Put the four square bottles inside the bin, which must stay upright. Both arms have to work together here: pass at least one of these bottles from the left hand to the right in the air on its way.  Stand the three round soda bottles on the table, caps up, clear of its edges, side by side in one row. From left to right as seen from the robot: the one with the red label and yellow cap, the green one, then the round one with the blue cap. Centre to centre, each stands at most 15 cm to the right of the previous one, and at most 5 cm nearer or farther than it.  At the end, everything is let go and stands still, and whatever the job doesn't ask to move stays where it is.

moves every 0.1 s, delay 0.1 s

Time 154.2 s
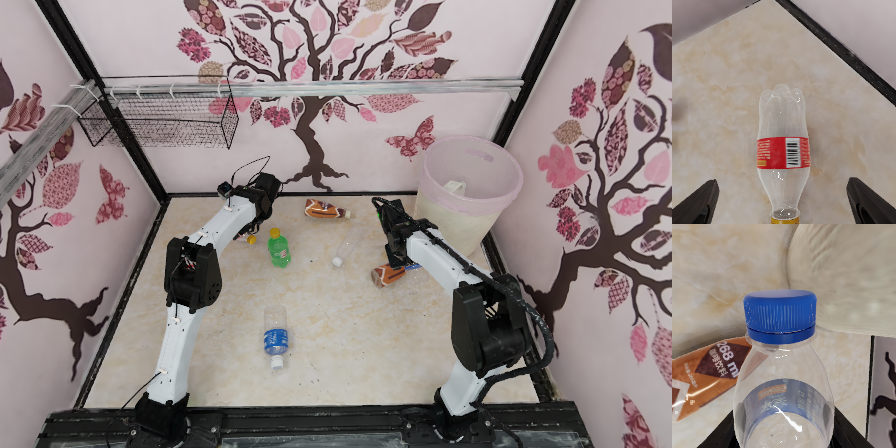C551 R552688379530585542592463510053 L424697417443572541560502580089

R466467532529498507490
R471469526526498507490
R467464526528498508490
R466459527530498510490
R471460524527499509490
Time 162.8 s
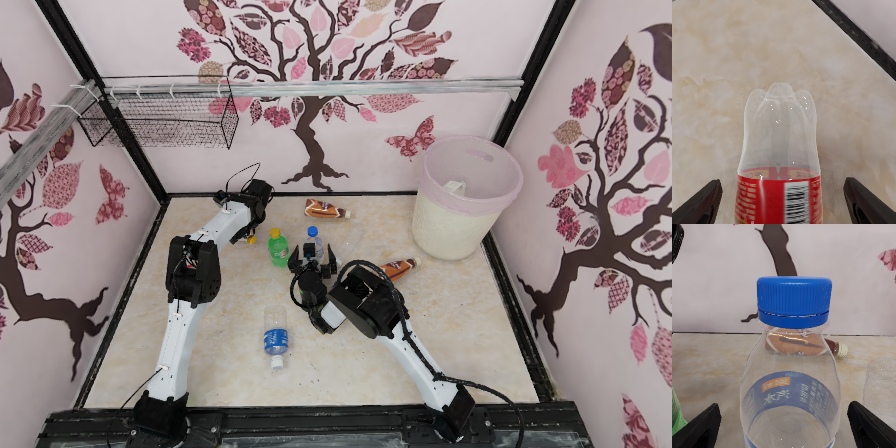C551 R484703396495501600600497505089 L418712421446575538557500582081

L501506499
L501497501
L501494502
L500494501501500500468
L500494501500500500468
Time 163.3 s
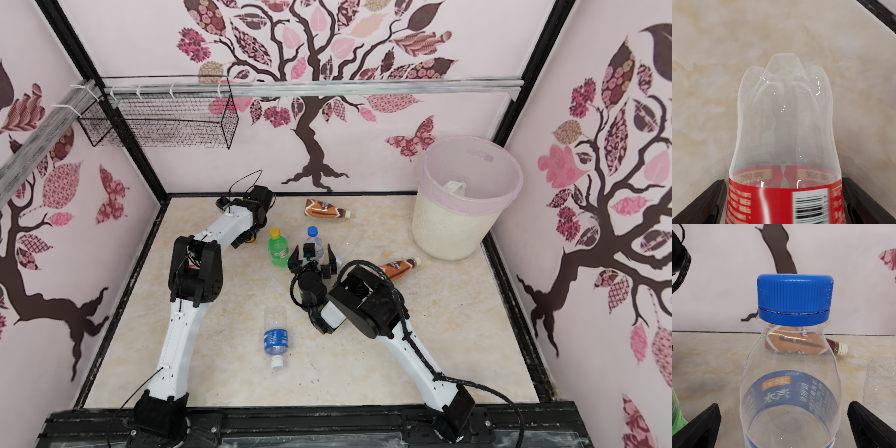C551 R484703396495501600600496505089 L418717420447576536558502582070

L500494501500500500482
L500494501500500500487
L500494501501500500487
L500495501501500500487
L500496501
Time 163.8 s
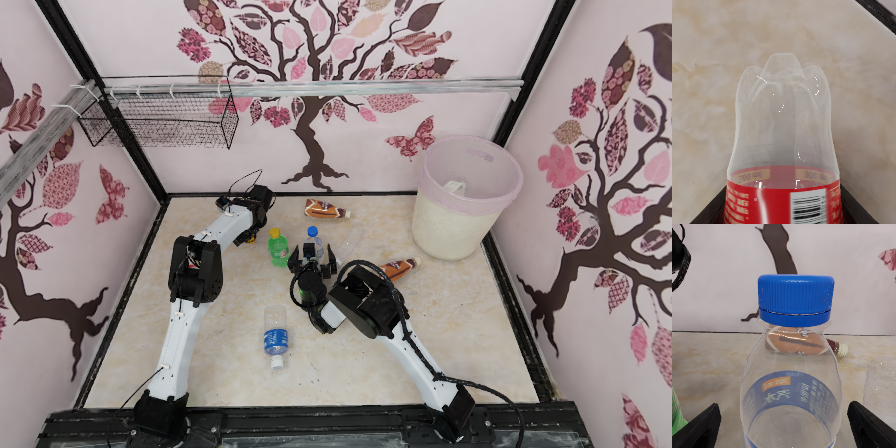C551 R484703396495501600600496505089 L418716420447577536558502581059

L500496501
L500496501
L500497501
L500497501
L500497501
L500497501
L500497501
L500497501
L500497501
L500497501
L500497501
L500497501
L500497501
L500498500
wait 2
R500499496 L500493500
R500497492 L500486500
R501494485 L500471500
R502491477 L500460499
R502489480 L500466498
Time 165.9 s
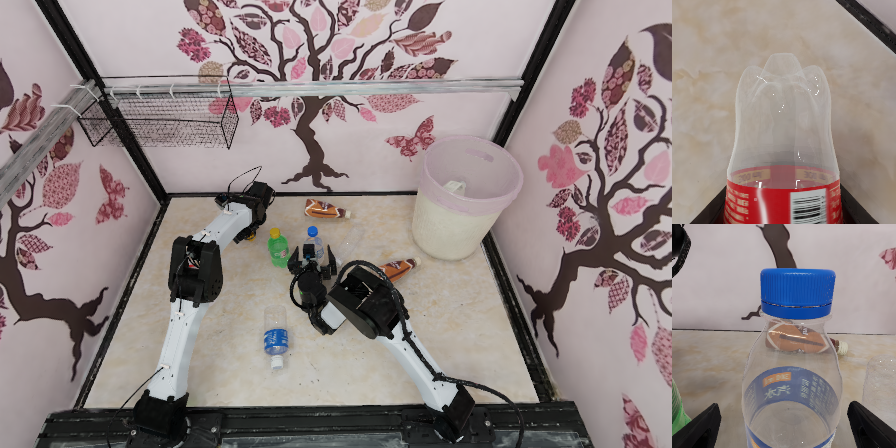C551 R483704396495502600600496505089 L418713421447576536558502581059

R502481480502501502500 L502466491500499498490
R504478479503502503500 L505469484499499497490
R506478474502502503500 L509466481499498495490
R504481479502502503500 L510474484500498495490
R504477479502502503500 L513476481500497491490
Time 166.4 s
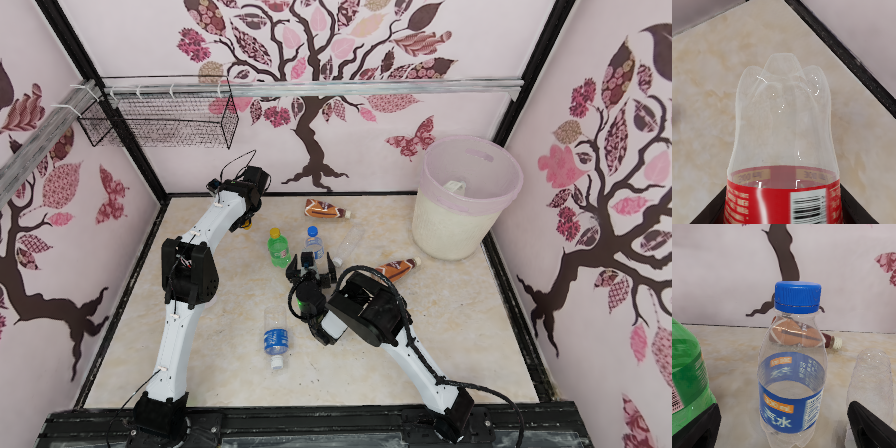C551 R483701387494503600600494507089 L418695420448576539557497582059

R505474479502502502500 L517477477499497486490
R507473477502502502500 L519478474498497484490
R505471478 L520476471498496479490
R505473480 L519477469497495476490
R506483486 L519481467495494473490
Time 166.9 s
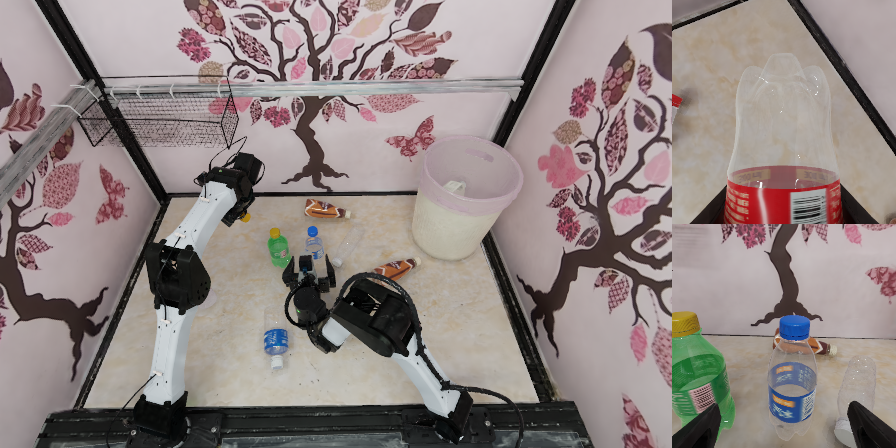C551 R483693380493501600600497507089 L422683414457581540553487584059

R507492491 L518485466494494471490
R506499495499502498500 L514488467493494470490
R506502496498501497500 L513489469492493470490
R505501496 L514489470492493469490
R505500496 L517490471492494469490
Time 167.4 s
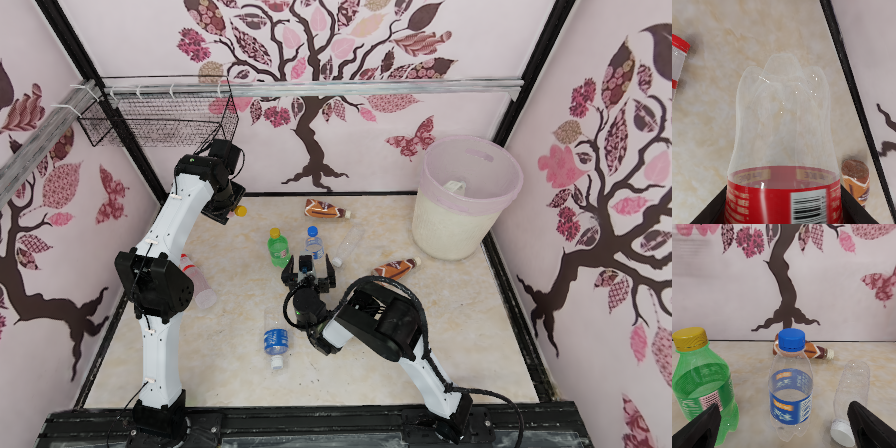C551 R483689377494500600600498506089 L426670403485592537539471587059

R504498497 L519488472492494469490
R502497498 L519487472492494469490
R500498499 L519489473491494469490
L519491474490494469490
L519494477489494469490
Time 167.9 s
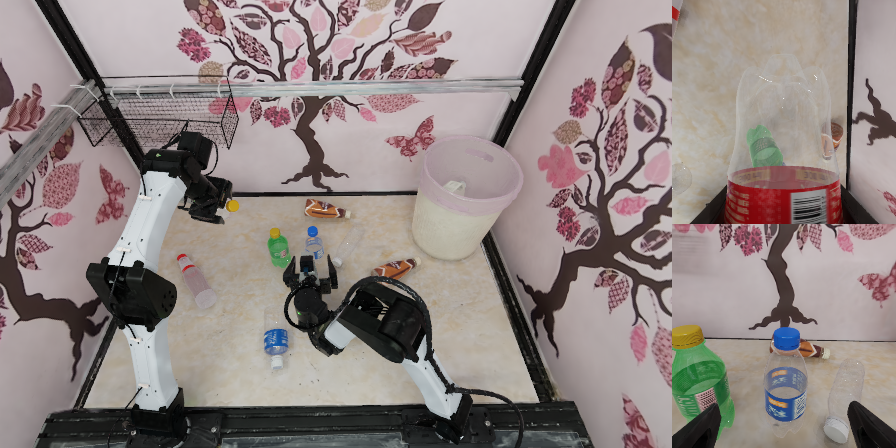C551 R484689377495501600600496505089 L429661394514593534520463591059

L519495480488494468490
L519499483487495468490
L519502485487495468490
L519510490486495468490
L520515494485496469490
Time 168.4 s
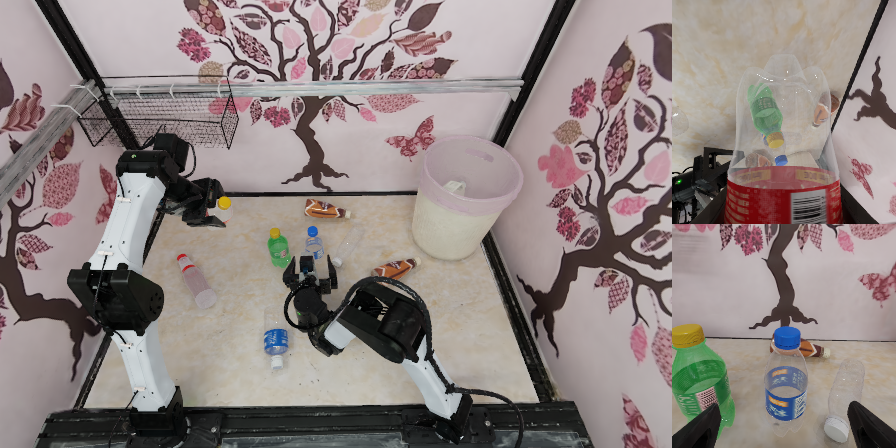C551 R484689377495501600600496505089 L431658388541587528501469595059

L519525504486496470490
L517536509486497472490
L515540511486498476490
L513547513487499480490
L512551514487499482490
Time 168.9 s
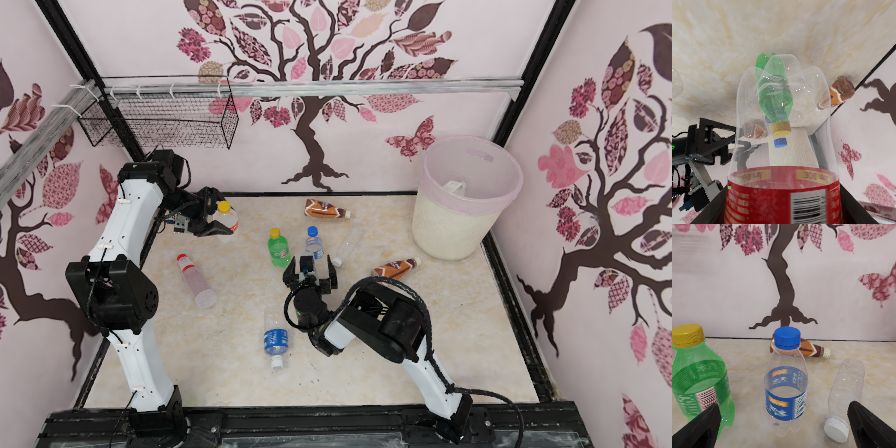C551 R484689377495501600600496505089 L434665388562576520489483598058

L510556512487499483490
L508546510489499486490
L507548508489499488490
L507548507490500489490
L508551505490500489490
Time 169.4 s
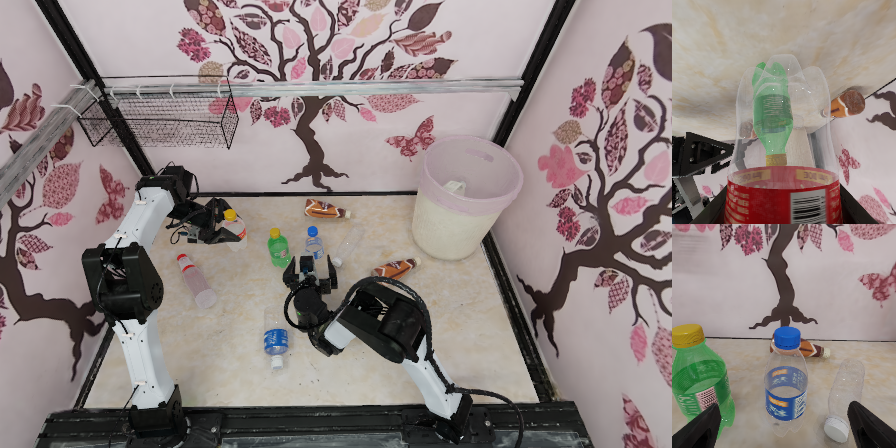C551 R484689377495501600600496505089 L435679392569570515487491599058

L507544503490500490490
L506541500491499491490
L506535500493499492490
L506534498494499492490
L506529498494500493490
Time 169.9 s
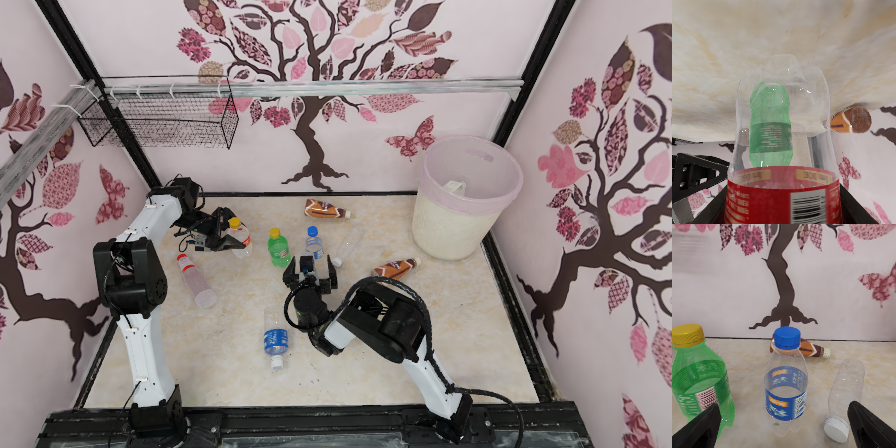C551 R484689377495501600600496505089 L435690394572568513487495599058

L506529497493500493490
L506528497493500493490
L506529495492499493490
L505528494492499493490
L506527495492499494490
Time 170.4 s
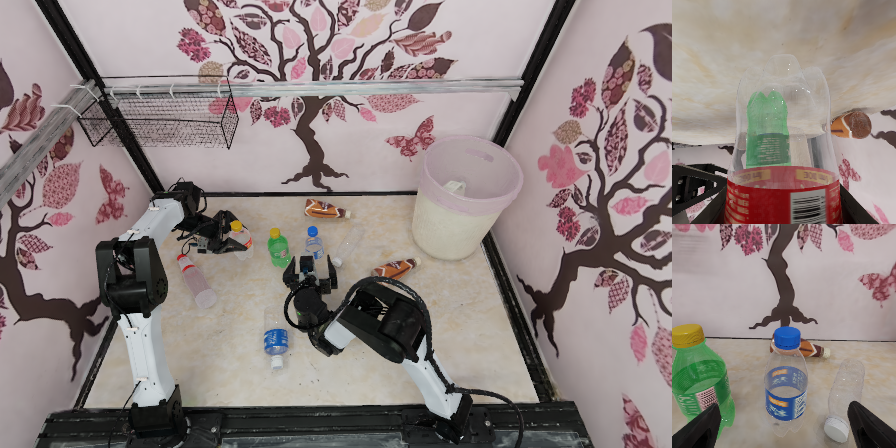C551 R484689377495501600600496505089 L435694395572568514487494599058

L506526495492500494490
L506527495492500494490
L506529493491500493490
L506527493491499493490
L506524493491499494490
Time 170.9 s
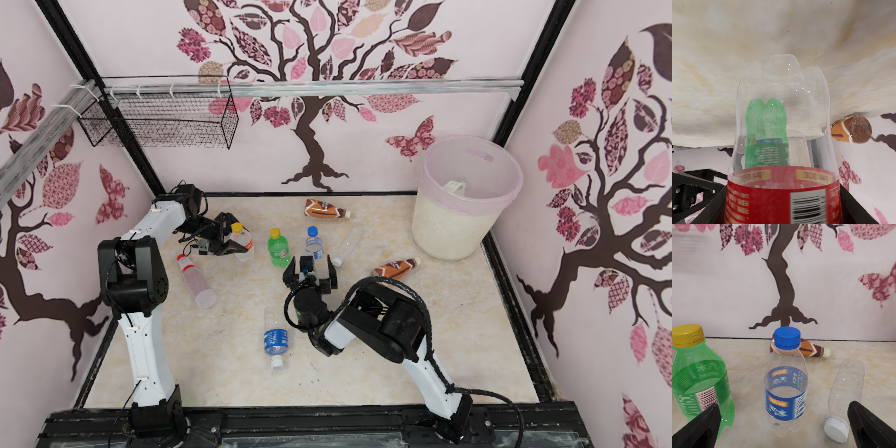C551 R484689377495501600600496505089 L435696395572568514487493599058

L506521493492500494490
L506520493492500494490
L506520493491500494490
L506520493491499494490
L505518493492499494490
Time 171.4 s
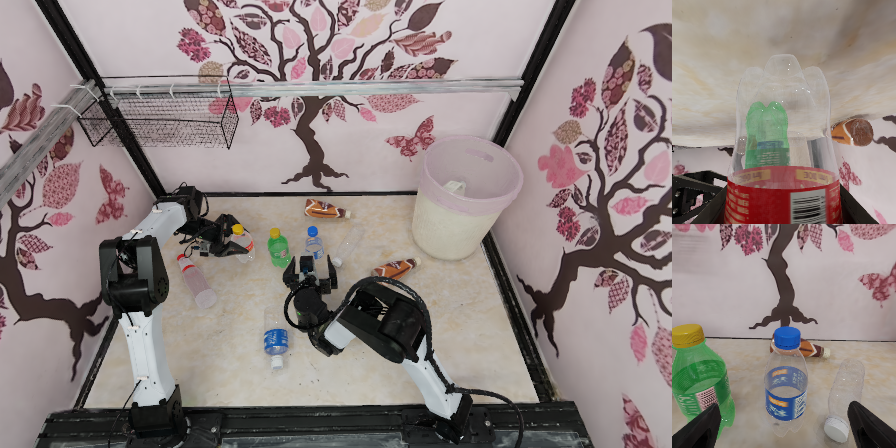C551 R484689377495501600600496505089 L435698395573567513487495599058

L504510494495499496490
L503501498498500497490
hold
hold
hold
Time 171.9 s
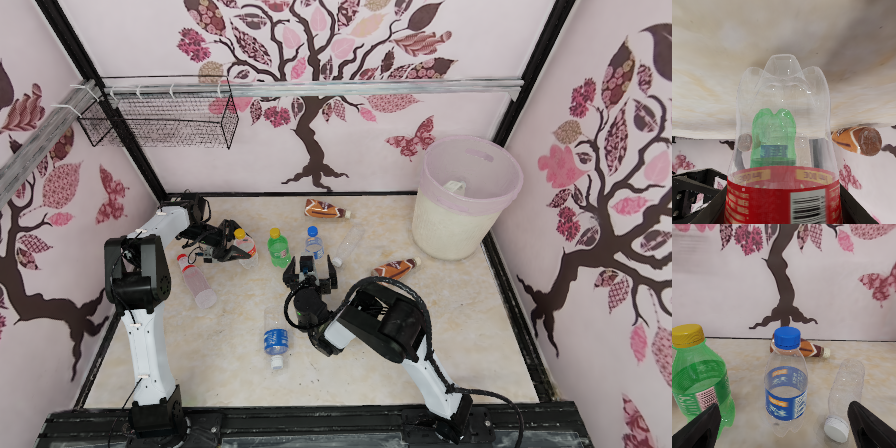C551 R484689377495501600600496505089 L436702393576564510487500599058

hold
hold
L499500500499500501532
L499500500500500501532
L499500500500500501522
hold
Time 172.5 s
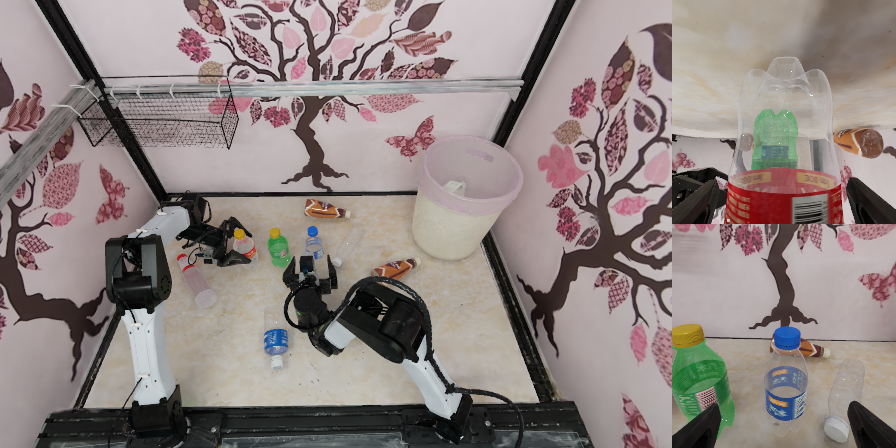C551 R484689377495501600600496505089 L437702393576564509487502599088

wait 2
L497495501
L494491501
L489484500
L485480499
L480474496
L477470494
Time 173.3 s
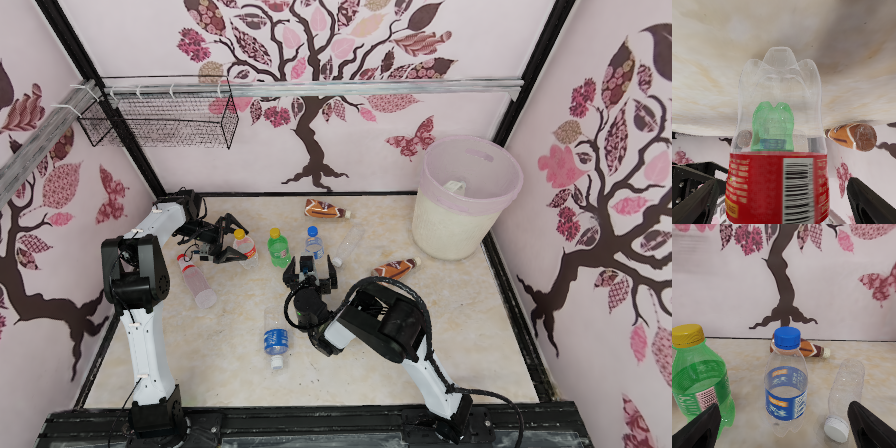C551 R484689377495501600600496505089 L434698394576564510486502599089

L483463494
L489457493
L497461492
L503469490497502500500
L503486490496501499500
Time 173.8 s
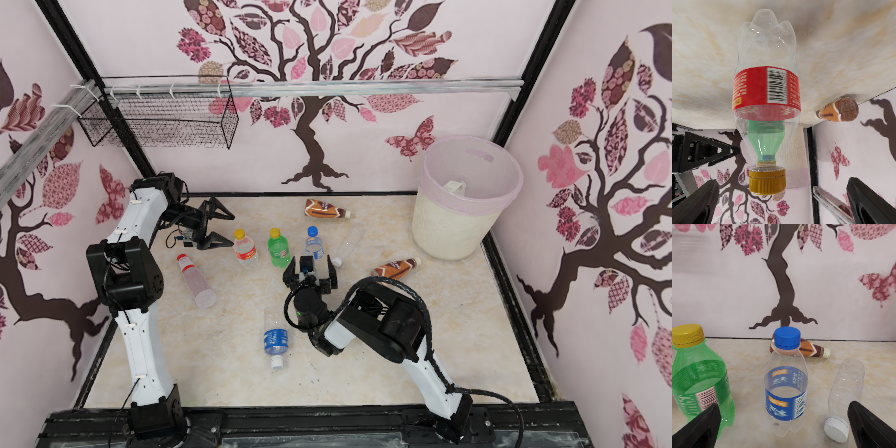C551 R484689377495501600600496505089 L428682395575564513485498599089

L502496491496501499500
L502501494497501500500
L501501496
L501501498
hold
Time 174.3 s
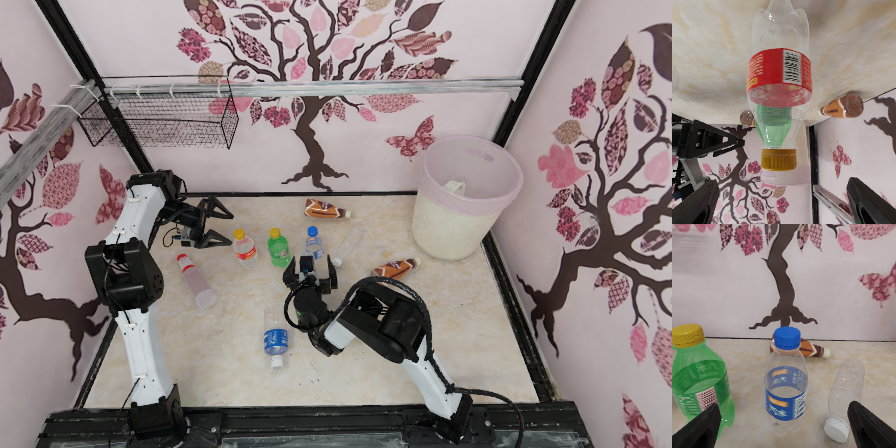C551 R484689377495501600600496505089 L428679393576564510485501599089

hold
hold
hold
hold
hold
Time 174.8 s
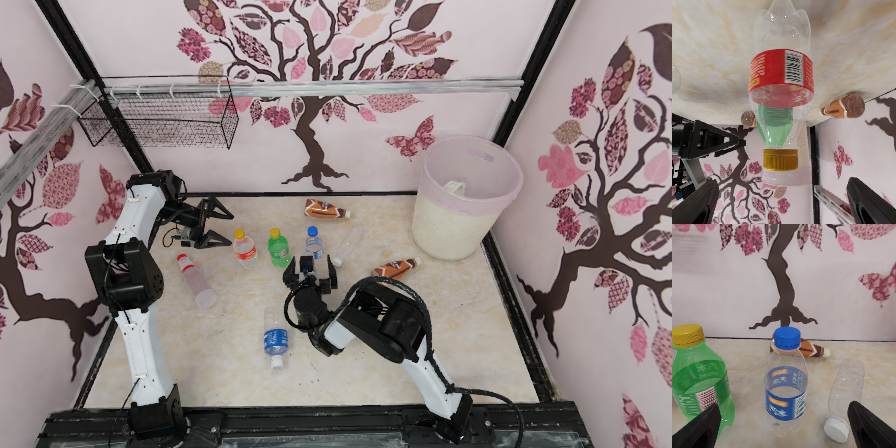C551 R484689377495501600600496505089 L428679393576565510486501599089

hold
hold
hold
hold
hold
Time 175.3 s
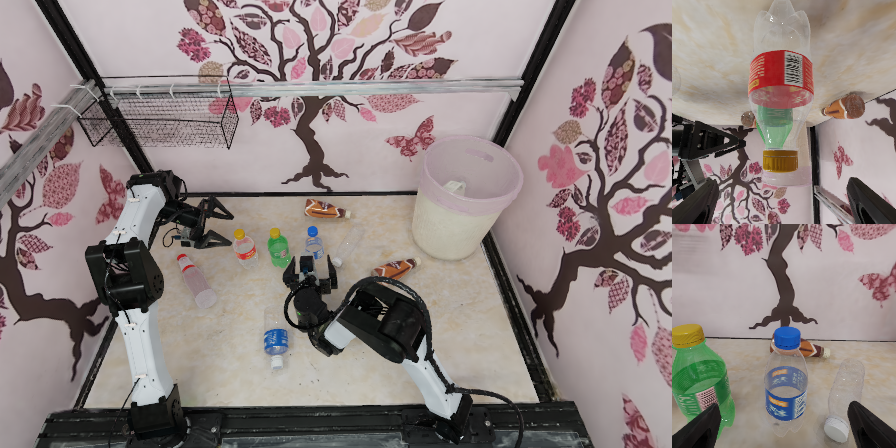C551 R484689377495501600600496505089 L428679393576565510486501599089

hold
hold
hold
hold
hold
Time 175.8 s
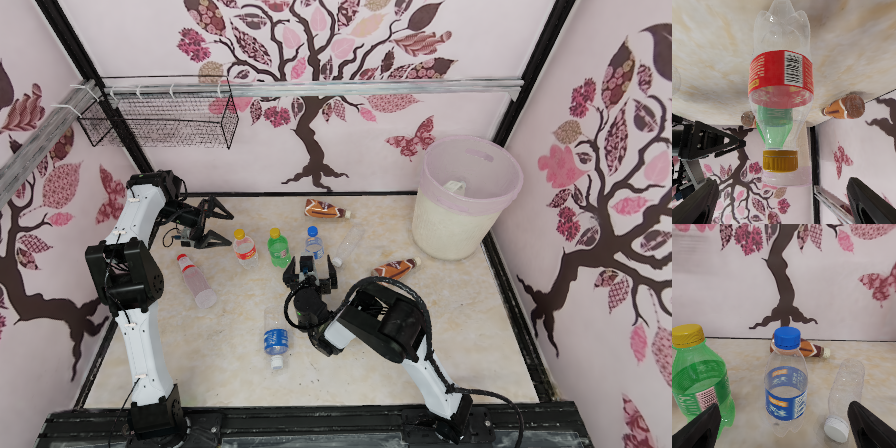C551 R484689377495501600600496505089 L428679393576565510486501599089

done
